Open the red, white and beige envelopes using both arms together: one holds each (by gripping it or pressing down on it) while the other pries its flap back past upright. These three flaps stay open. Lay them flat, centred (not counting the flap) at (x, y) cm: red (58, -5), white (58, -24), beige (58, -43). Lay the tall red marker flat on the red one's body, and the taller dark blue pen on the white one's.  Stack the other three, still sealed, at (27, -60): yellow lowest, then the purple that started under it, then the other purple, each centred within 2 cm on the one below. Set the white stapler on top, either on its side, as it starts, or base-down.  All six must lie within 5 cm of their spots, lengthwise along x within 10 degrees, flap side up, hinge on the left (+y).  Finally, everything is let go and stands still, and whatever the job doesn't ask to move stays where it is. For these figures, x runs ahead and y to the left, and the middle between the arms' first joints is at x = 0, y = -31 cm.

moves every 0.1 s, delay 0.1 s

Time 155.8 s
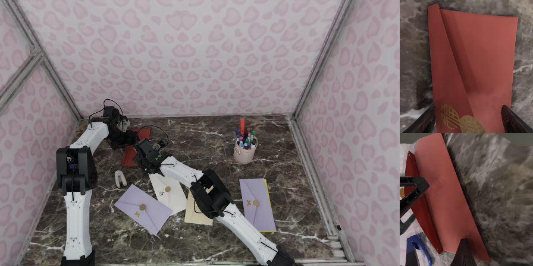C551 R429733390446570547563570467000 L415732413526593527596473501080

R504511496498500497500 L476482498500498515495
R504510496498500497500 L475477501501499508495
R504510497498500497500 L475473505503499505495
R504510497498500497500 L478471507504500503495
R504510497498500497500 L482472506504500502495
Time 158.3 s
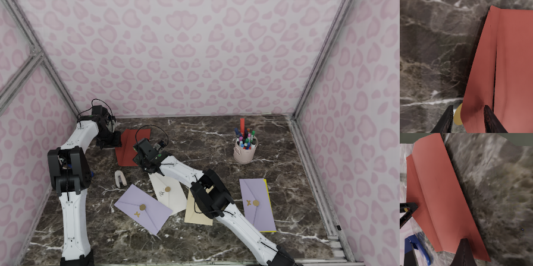C551 R430733389447572546565569466000 L397730411510596525599489502038

R502510498 L500486504503500501495
R502510498 L500486504503500501500
R502510498 L500487503
R502510498 L500491503
R502509498 L500496501
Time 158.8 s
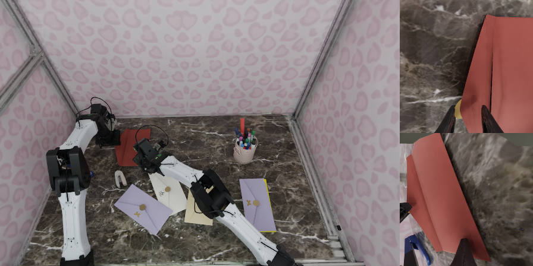C551 R430733389447572545565569466000 L397727412510596527599489501032

R502510498
R502509498 L501504498
R502509498 L501504498
R502510498 L500504498
R502509498 L500504498
R502509498 L500504498
R502510498 L500504498
R502509498 L500504498
R502509498 L500503498
R501504499500500499500 L504489495502500500500
R499498501500500500500 L508475491505500500500
R499498501 L507473493506500500500
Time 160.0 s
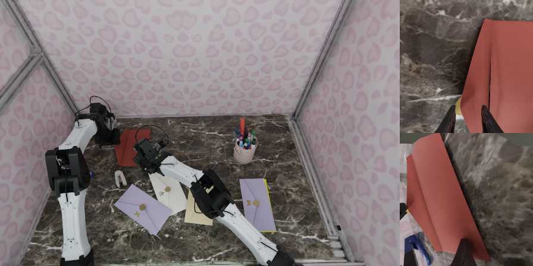C551 R430733389447572545565569466000 L397726411510596527599489501032

R498491501501500501500 L508460495508496501500
R497484503503500503500 L509457495508492501500
R496478504503500504500 L511461488504490501500
R495474504504500504500 L512463483503489501500
R495469504504500505500 L512466477502488501500
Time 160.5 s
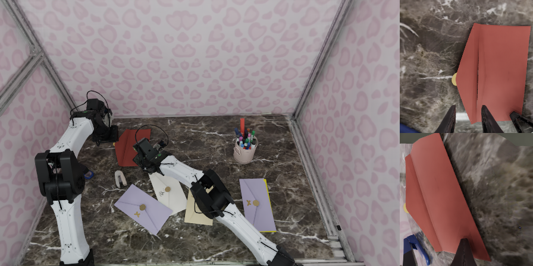C551 R430733389448573545565568466000 L401711407507594534599490505032

R495464505505500505500 L512469471500487500500
R494463505505500506500 L509475477500489500500
R502452503506499504500 L509481476500488500507
R510439501506498503500 L510488472500487501507
R516428500507498502500 L512491468499486501500
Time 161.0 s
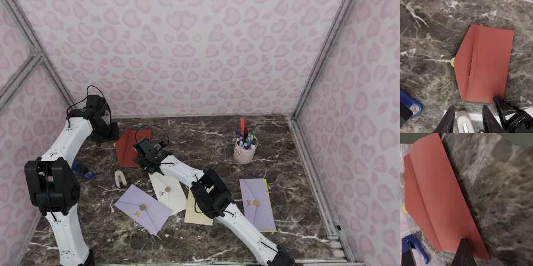C551 R432733387450575543567565465000 L405699397502593536598491517036

R505428505509498506500 L509492479500490501507
R494429514512499510500 L503493492502493500507
R484427522515500515500 L497499498501495500500
R481426524516500516500 L496504499500496500500
R480426524516500517500 L497503500500497500500
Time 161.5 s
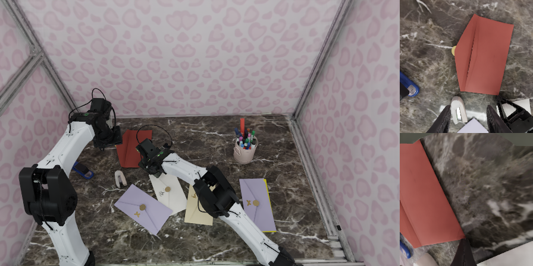C551 R440733381458583536575554462000 L409696390499593536597492523045

R480426524516500517500 L497503501500497500500
R480427524516501517500 L497501501
R479430523516501517500 L498501501
R488427518515500514500 L503506492501496501500
R500431512513499510500 L508511483501493501500
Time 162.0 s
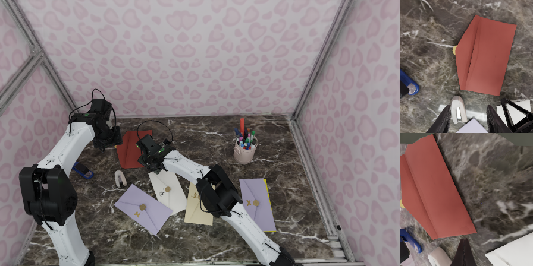C551 R440724383455580539573559465000 L409697390498593535596492526045

R512441506510498506500 L512513475502491501500
R512459506508498504500 L513504484504493501500
R514467503506498502500 L514500486505492501508
R515470500505498500500 L512501486506491501508
R519468496504497498500 L513506479504490501500
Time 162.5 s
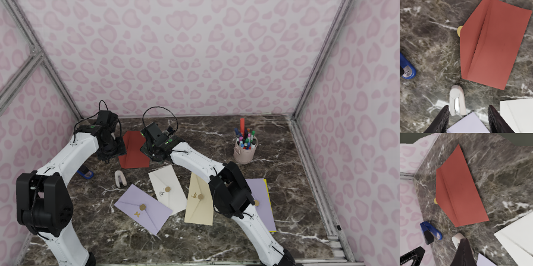C551 R446706383452576544572563470000 L412703380493594534593494535050

R514468498504497500500 L511505483503492501500
R519476498505497500508 L513505482504490501507
R524488496505497499508 L515507476504488501507
R522498496504497498507 L514507475503488501500
R521497499506497499506 L515507473503487501507
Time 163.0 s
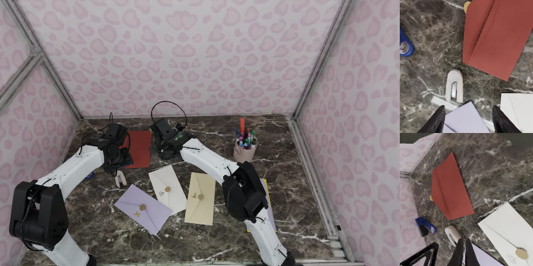C551 R458699378457580542577557472005 L417707369488593534589495545058

R522494500507496500506 L514508473504486502507
R518493501508496501500 L511509473503487502500
R518489503509496502506 L513509471503487502508
R519488504509496502506 L513509470503485502507
R515490504508496502500 L510508473503486502500
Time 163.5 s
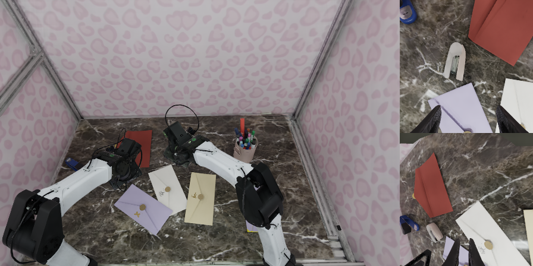C551 R472702373462583540582550474014 L423711356481592534582495557070

R518490504509496501507 L512509470502486502506
R520491503509496501507 L510510466502484503506
R517492502508496501500 L507509468501486503500
R519490504508496501506 L509509464500486504500
R521490503508496500506 L508508462500484504500
